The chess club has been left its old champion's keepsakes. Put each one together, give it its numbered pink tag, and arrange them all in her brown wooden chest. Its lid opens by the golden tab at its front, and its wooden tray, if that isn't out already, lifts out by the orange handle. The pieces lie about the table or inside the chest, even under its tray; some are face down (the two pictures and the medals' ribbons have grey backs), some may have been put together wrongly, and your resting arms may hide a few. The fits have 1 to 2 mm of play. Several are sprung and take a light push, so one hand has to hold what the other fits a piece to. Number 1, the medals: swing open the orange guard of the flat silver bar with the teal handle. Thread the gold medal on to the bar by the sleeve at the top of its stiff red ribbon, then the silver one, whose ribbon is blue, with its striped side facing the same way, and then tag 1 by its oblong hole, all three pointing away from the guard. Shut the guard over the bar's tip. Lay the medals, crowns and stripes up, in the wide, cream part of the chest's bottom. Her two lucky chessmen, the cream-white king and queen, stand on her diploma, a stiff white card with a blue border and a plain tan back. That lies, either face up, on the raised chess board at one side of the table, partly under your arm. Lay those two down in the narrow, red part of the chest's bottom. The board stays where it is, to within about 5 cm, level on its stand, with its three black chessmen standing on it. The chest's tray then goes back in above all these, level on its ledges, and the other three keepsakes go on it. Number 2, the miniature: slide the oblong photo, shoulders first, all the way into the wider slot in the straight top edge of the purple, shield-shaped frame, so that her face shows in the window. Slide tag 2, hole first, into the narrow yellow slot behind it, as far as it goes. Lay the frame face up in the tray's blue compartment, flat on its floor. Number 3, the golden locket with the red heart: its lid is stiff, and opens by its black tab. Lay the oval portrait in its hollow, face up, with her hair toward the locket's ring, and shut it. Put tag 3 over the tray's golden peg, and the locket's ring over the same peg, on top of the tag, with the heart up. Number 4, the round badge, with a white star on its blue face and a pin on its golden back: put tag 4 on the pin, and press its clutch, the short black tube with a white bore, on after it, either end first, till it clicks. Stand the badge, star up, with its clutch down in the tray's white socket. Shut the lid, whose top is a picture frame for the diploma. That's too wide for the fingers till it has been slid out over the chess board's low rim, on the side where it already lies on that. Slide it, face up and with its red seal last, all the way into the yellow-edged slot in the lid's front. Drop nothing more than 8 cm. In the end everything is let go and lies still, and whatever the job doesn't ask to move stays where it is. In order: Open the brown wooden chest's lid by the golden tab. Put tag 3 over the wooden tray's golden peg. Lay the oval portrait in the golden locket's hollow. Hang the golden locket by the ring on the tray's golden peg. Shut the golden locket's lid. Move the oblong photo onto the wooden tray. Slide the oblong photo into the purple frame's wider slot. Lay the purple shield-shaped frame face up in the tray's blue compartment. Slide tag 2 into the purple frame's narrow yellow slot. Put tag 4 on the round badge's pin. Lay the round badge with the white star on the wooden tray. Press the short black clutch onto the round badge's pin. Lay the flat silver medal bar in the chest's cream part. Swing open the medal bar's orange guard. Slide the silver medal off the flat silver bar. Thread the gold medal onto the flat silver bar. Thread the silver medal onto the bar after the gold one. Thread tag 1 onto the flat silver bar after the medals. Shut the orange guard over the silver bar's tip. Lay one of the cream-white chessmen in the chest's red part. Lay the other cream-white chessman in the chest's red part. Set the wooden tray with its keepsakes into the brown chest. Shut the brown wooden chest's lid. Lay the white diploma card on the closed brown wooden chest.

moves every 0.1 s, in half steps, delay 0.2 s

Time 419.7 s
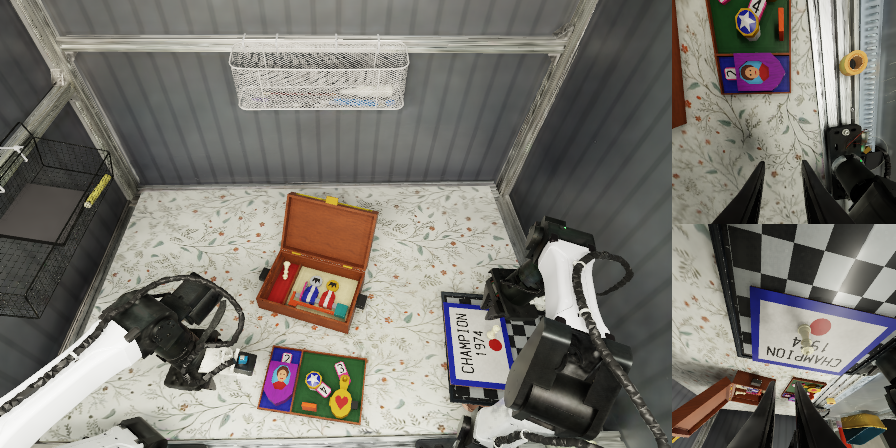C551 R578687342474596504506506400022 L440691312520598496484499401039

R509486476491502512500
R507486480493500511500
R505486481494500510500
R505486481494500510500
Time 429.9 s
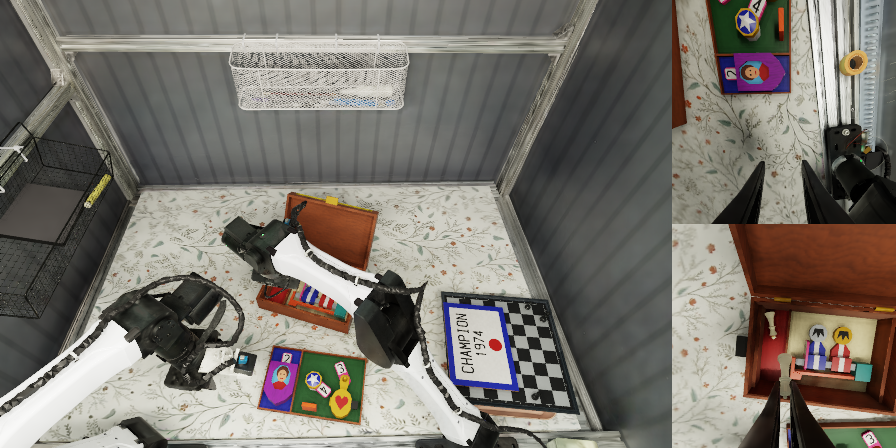C551 R468699372505592540598503480012 L440691312520598496484499401039

R483510519511494491500
R483512519511494491500
R481512518511494491500
R486512515511494491500
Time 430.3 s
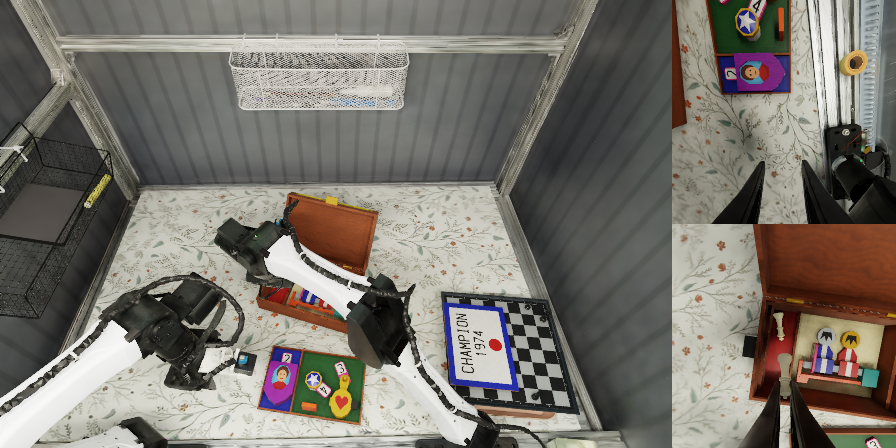C551 R465699374505591541599502483012 L440691312520598496484499401039

R492510514510496494500
R497508511510498494500
R498508513510500494500
R498506513509500495500
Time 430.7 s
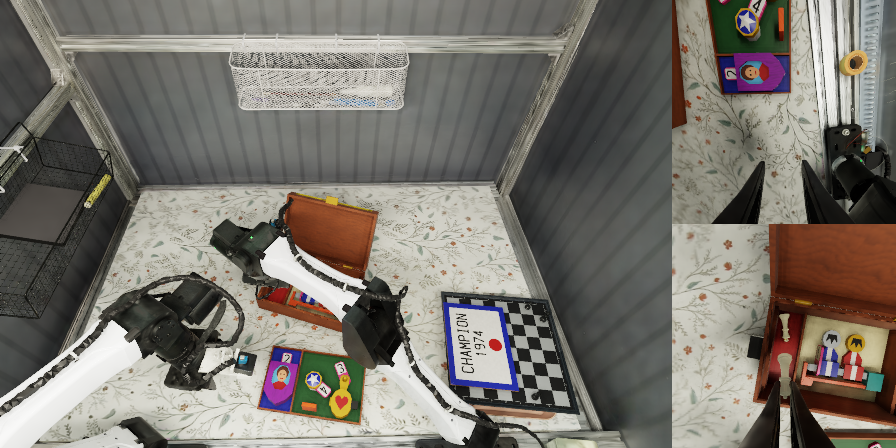C551 R463700374506591542599500486012 L440691312520598496484499401039

R498506513509500495500
R497508511508500498500
R494508510506500499500
R494506506
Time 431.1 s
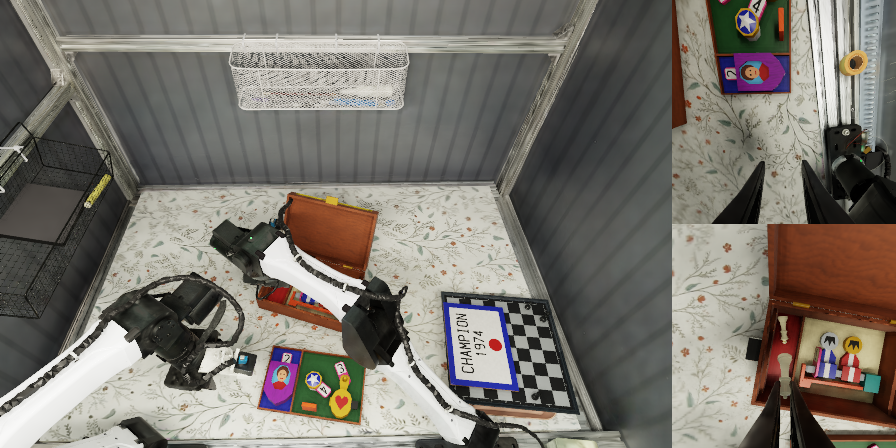C551 R464700375507590544599499486012 L440691312520598496484499401039

R497504502
R497502502
hold
hold
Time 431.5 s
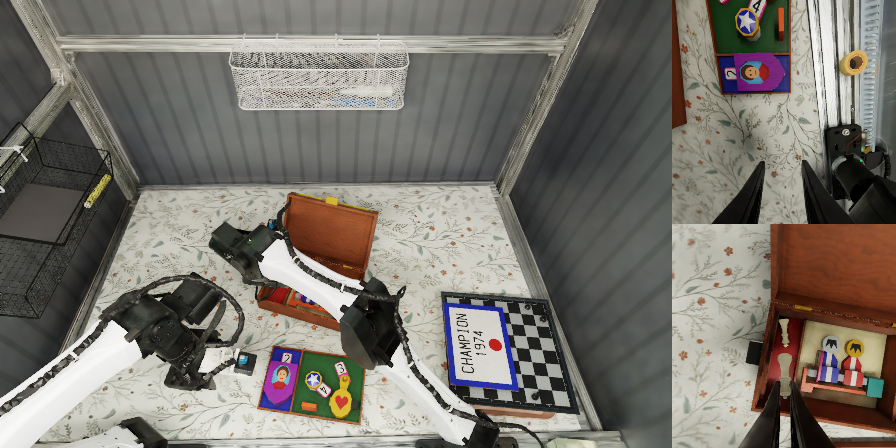C551 R463701376508589546599499486012 L440691312520598496484499401039

hold
R502522496
R504540495503500501500
R503536494
R495506499507500508500
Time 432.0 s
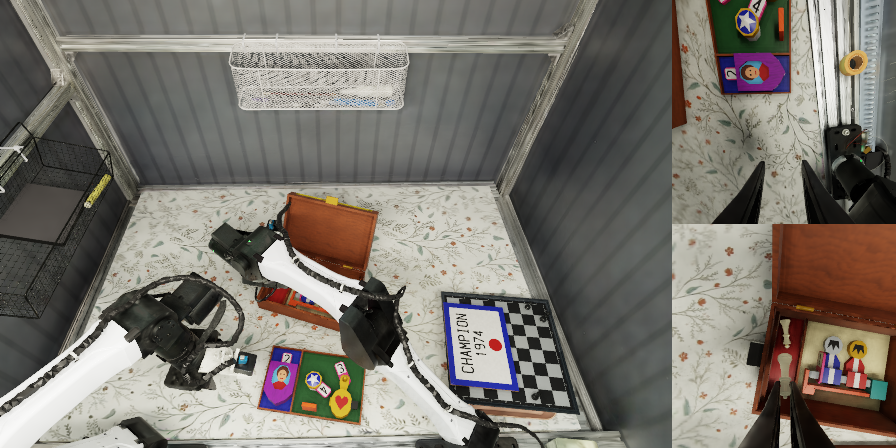C551 R464707375510589544599495486012 L440691312520598496484499401039

R481470511515500517500
R489476509512500516500
R491478505510500513500
R491484505507500512500
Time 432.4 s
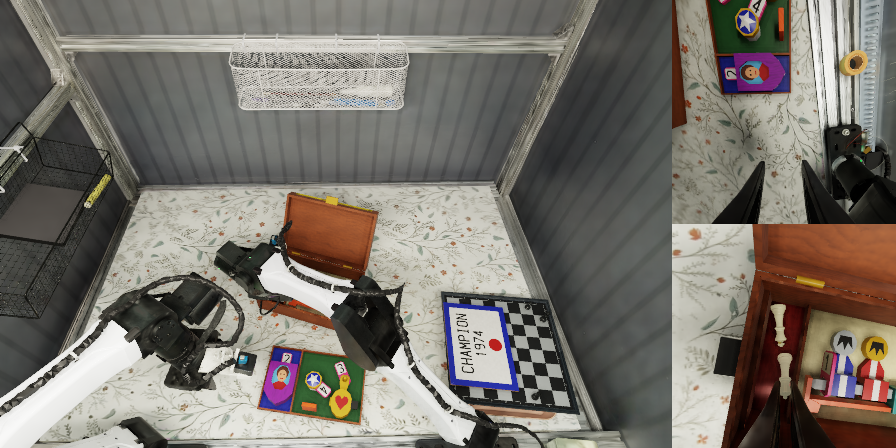C551 R465714374511589545599494486012 L440691312520598496484499401039

R491490505504500511500
R494496501502500511500
R493496500501500509500
R494502494498500508500
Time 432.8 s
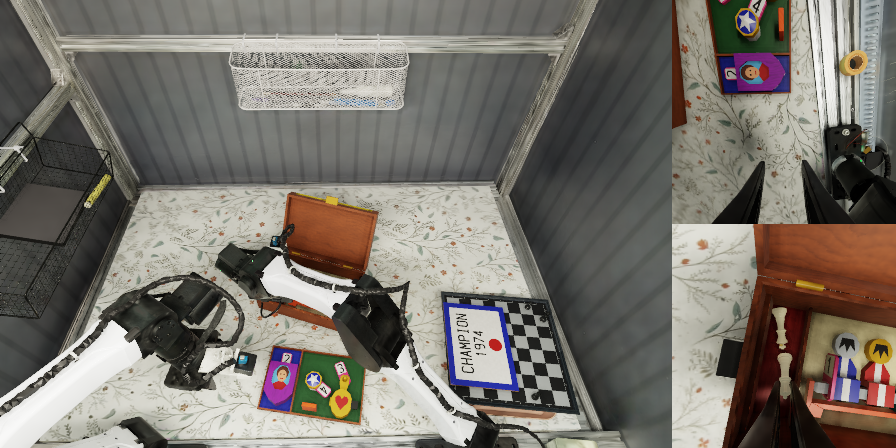C551 R465714375510587548599497486012 L440691312520598496484499401039

R495506491497500506500
R496508489497500506500
R497506490494500506500
R498502492494500506500
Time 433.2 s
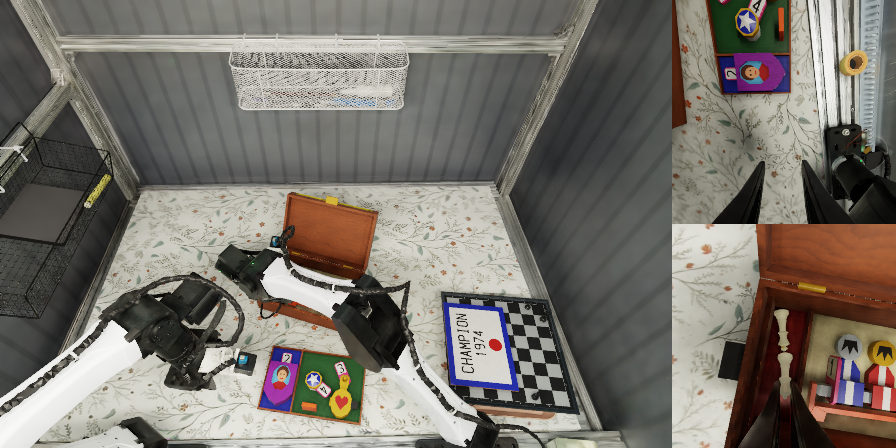C551 R464714375509586550599497486012 L440691312520598496484499401039

R499500494494500506500
R499500494494500506500
R499500494494500506500
R498500492494500506500
R498498492494500506500
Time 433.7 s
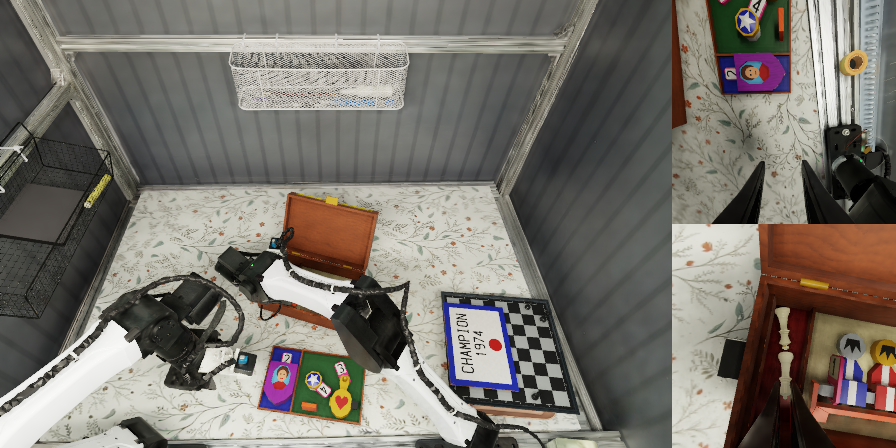C551 R464715375509586550599498486012 L440691312520598496484499401039

R498496492496500505500
R499494494
R500492496
R499490498
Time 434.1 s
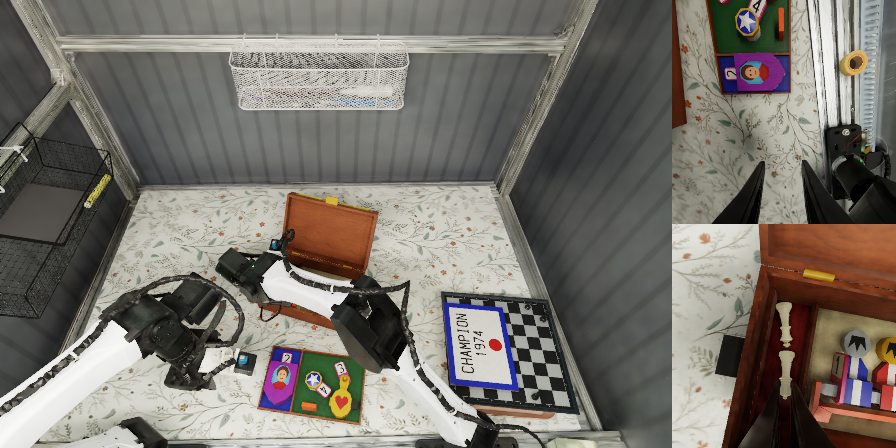C551 R463716374508587549599499487012 L440691312520598496484499401039

R502490499
R503492501
R503492501
R504492502
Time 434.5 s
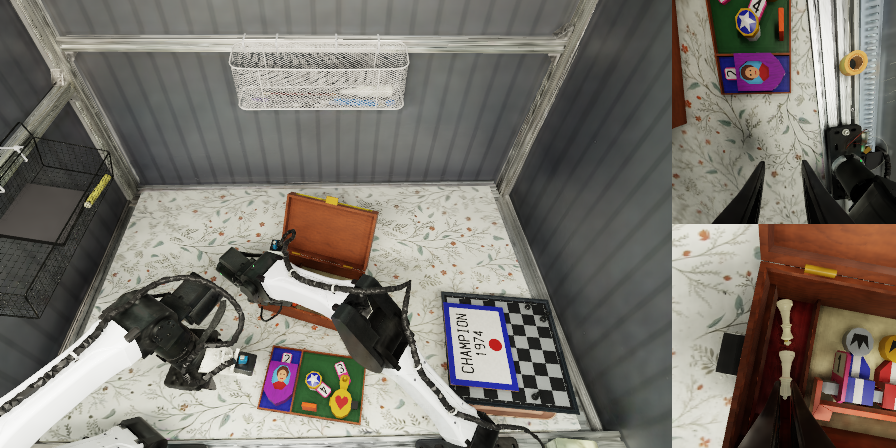C551 R463716373506588547599500487012 L440691312520598496484499401039

R504492502
R504492502
R502492503
R502492503
R500492504
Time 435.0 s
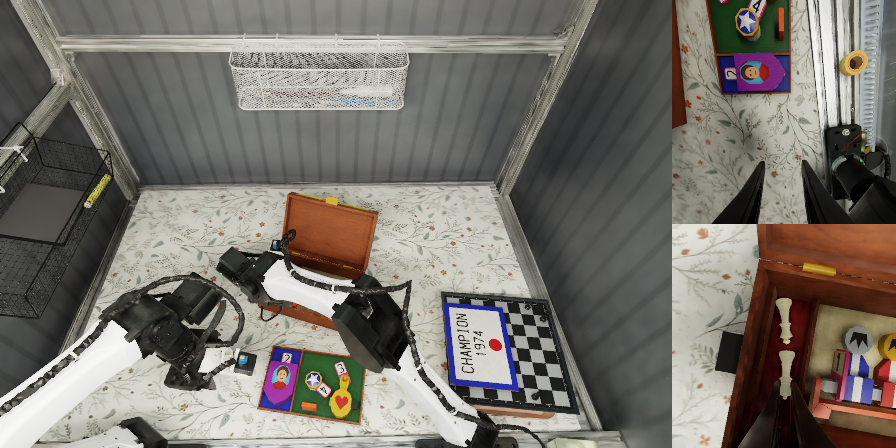C551 R464716373507588547599500487012 L440691312520598496484499401039

R499494505
R499494505
R499496505
R499496505
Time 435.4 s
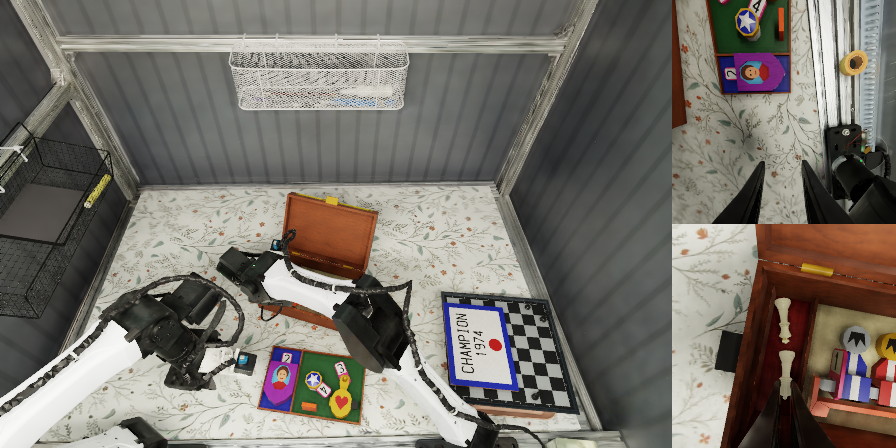C551 R464716373507588547599500487012 L440691312520598496484499401039

R499496505
R499496505503500501514
R499496505503500501509
R498496504
R498496504
R498498504
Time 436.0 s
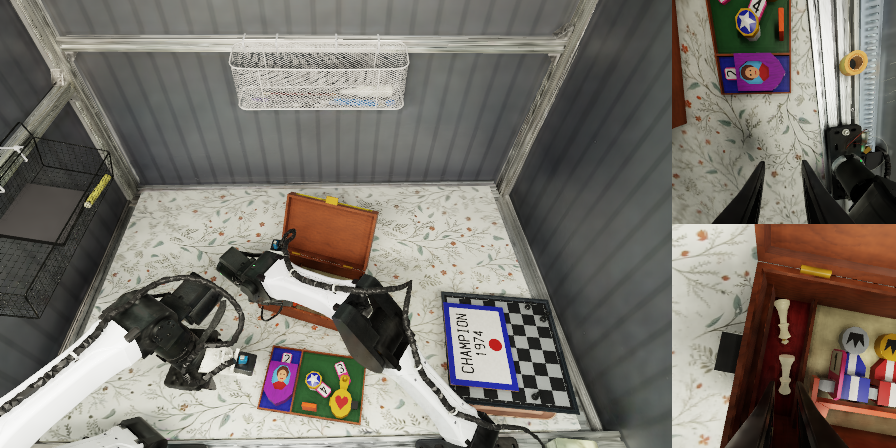C551 R464715373507588547599499486022 L440691312520598496484499401039

R498498504
R497498502
R497484499
R499472498
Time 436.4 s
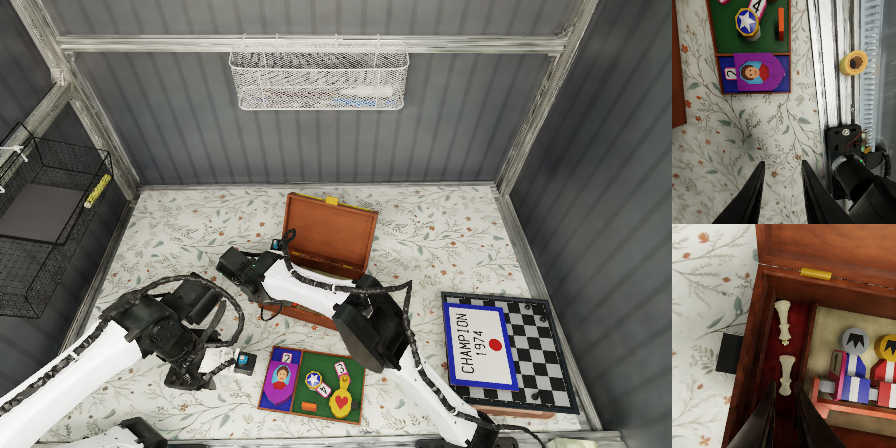C551 R464715373507588548599500486022 L440691312520598496484499401039

R500454496
R501440495
R528440488496500498500
R555446479494500497500
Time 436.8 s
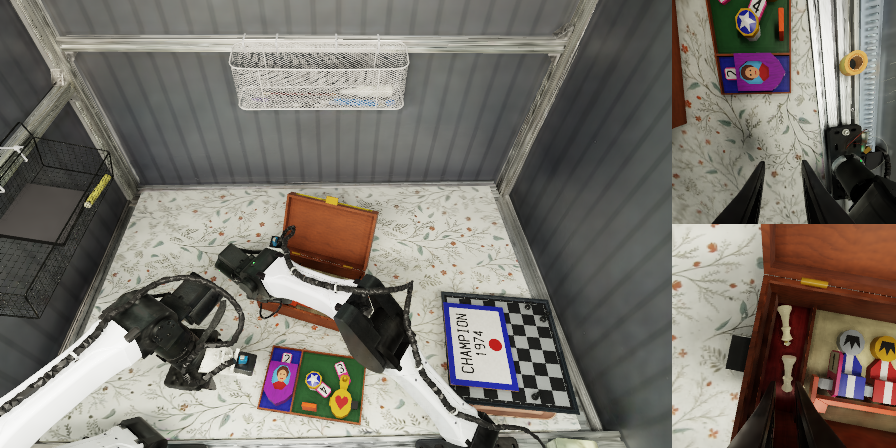C551 R463710374506587549599501486022 L440691312520598496484499401039

R583468472490500494500
R597492471487498494500
R596510478486498496500
R563520484487496501500
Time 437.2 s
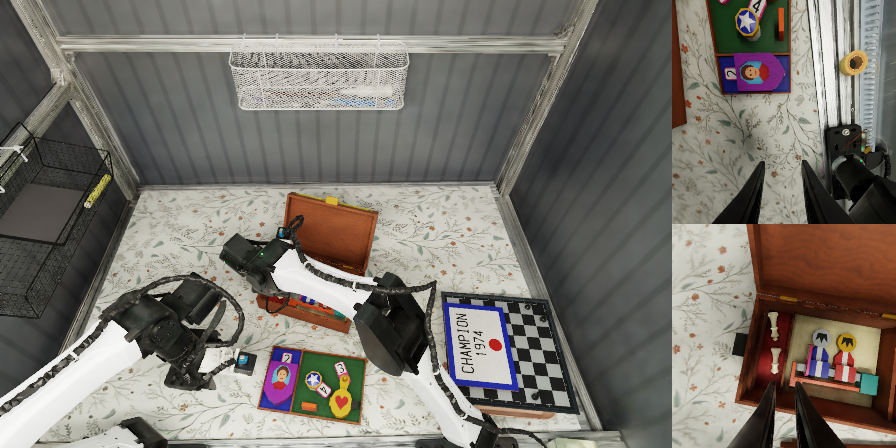C551 R473700370507587549599501485022 L440691312520598496484499401039

R554520482488496503500
R553518480486494504500
R570518470485494502500
R555514479486494504500
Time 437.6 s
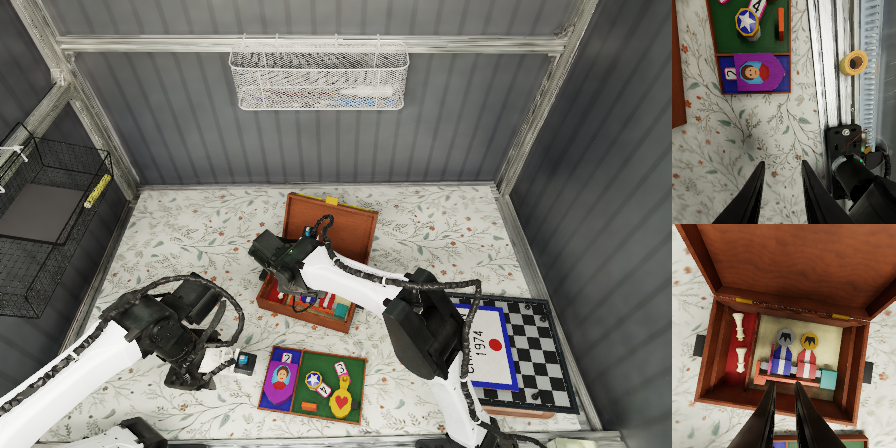C551 R486700368508589546599499485022 L440691312520598496484499401039

R554512482487494505500
R555516479487494505500
R573522471483494503500
R556520476485494502500
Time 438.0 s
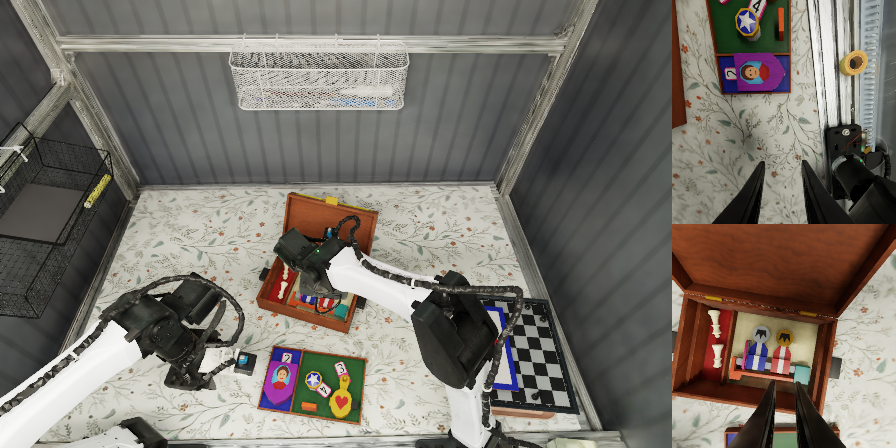C551 R497698366507590543599500484022 L440691312520598496484499401039

R553516476486492504500
R556518474485492502500
R573522466480492502500
R556518474483494503500
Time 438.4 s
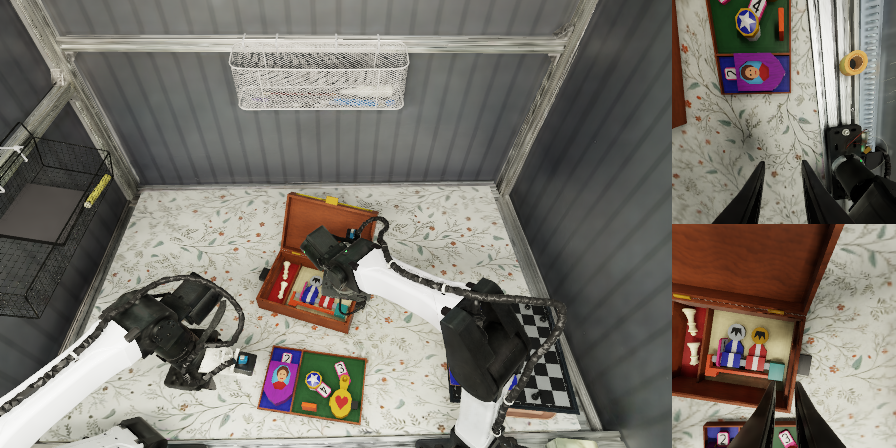C551 R509697363506591541599500484022 L440691312520598496484499401039

R554518473483492503500
R558522468482490501500
R570524461479490501500
R556522469480492502500
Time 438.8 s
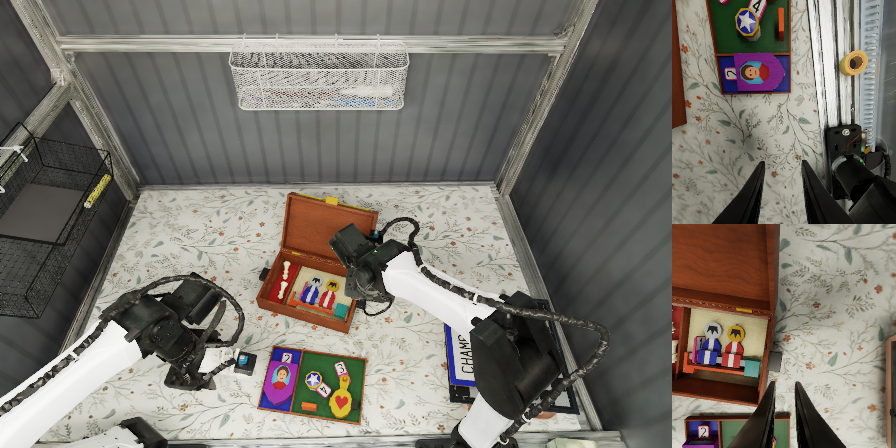C551 R520696361506592538599500484022 L440691312520598496484499401039

R554520466480490502500
R558524461478490502500
R575526453475490501500
R555524460478490502500
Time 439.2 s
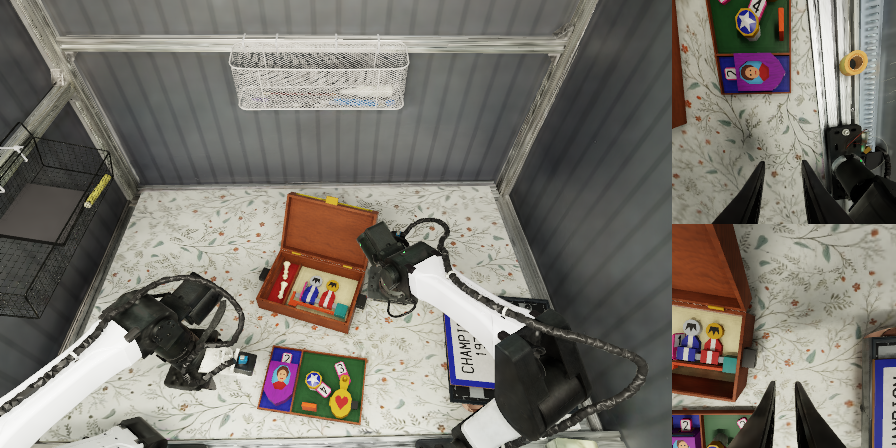C551 R532695359505593536599500484022 L440691312520598496484499401039

R552522458477488504500
R555524456475488505500
R568526450473490505500
R551524456475490505500
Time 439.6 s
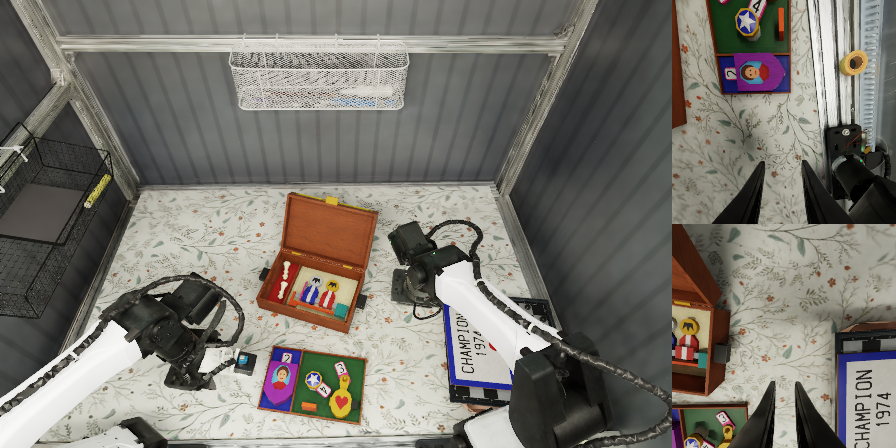C551 R543694355505594532599500483022 L440691312520598496484499401039

R545524455475486505500
R550524452474486506500
R564522448472488507500
R544522453475488508500
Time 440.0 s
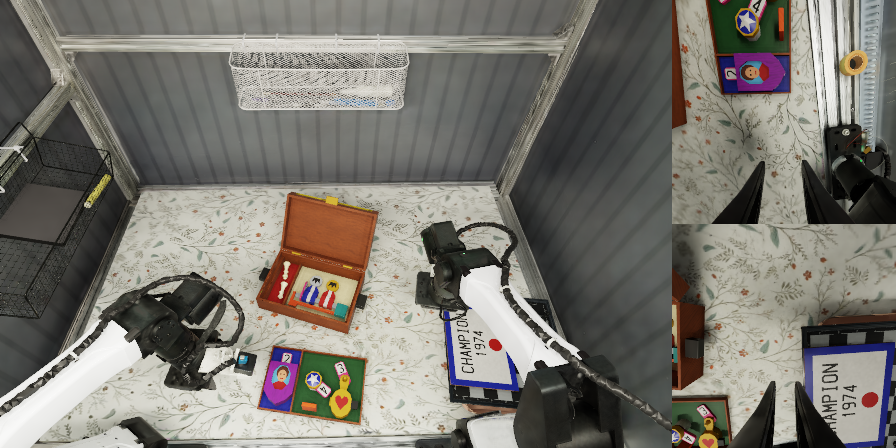C551 R555693352506596528599499483022 L440691312520598496484499401039

R539520452475486508500
R542520449474484511500
R558516445472488512500
R541516455477488512500
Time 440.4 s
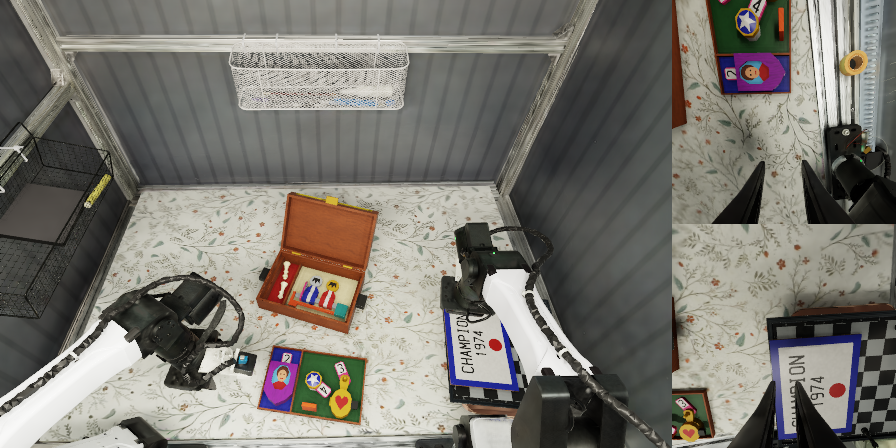C551 R567693347507597522599497483022 L440691312520598496484499401039

R535512456477486512500
R538506459478484513500
R551502456478488513500
R538502466480488514500
